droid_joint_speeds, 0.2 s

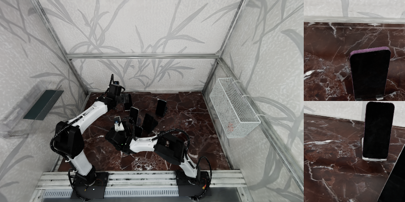R joints 71 121 79 12 56 22, 302 145 152, 94 19 -28, 21 -98 5, 71. L joints -22 101 85 -25 -18 -16, 484 168 220, 77 3 -63, 4 -100 0, 93. Camera -123 -57 890, 64 -1 -76, -1 -100 0

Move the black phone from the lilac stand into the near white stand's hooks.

[0.00, 0.04, 0.03, -0.01, 0.01, -0.01, 0.41, 0.00, 0.00, 0.00, 0.00, 0.00, 0.00, 0.01]
